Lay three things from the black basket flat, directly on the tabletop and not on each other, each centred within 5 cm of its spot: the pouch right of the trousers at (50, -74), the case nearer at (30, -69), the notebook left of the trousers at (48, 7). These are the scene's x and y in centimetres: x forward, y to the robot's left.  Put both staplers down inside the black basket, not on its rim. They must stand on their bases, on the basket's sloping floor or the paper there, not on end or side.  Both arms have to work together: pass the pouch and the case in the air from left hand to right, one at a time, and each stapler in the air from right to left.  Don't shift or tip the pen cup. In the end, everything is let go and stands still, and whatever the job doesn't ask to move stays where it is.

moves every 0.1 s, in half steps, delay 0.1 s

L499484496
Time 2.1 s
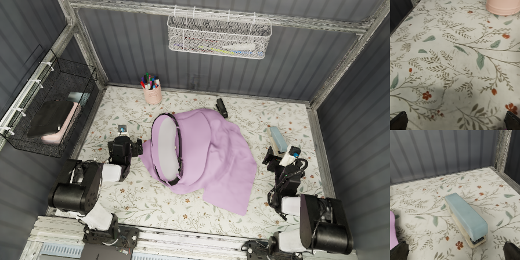C558 R602712360523523595596512474094 L432729380484554583599508514094

L499470490498502500500
L498442484496506499500
L497418480496508499500
L497410478494508499500
L495418472490510499500
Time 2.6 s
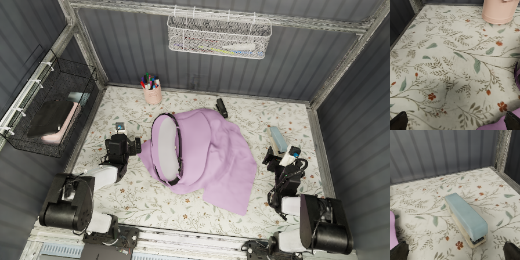C558 R602712360523523595596512474094 L432716378486552585599507512094

L496432466484510500500
L495438462482510500500
L497436462482512500500
L497432462482512500500
L497428462482512500500
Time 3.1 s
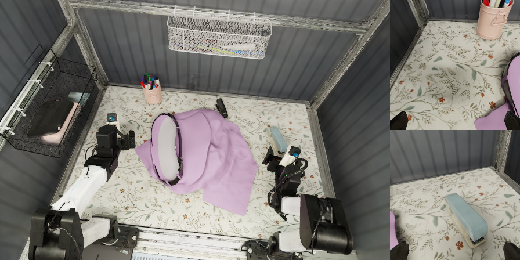C558 R602712360523523595596512474094 L430699374490555583600507507094

L499428460484512500500
L499428458484512500500
L499430458484510500500
L497426458484510500500
L497426458486512500500
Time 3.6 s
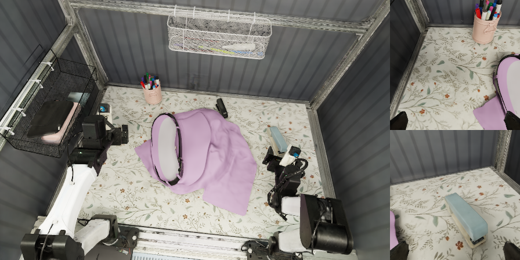C558 R602712360523523595596512474094 L429682370495559581600507502094

L491426457486512502500
L488428455484512502500
L482428456484512502500
L476434457482512502500
L469448460478512503500
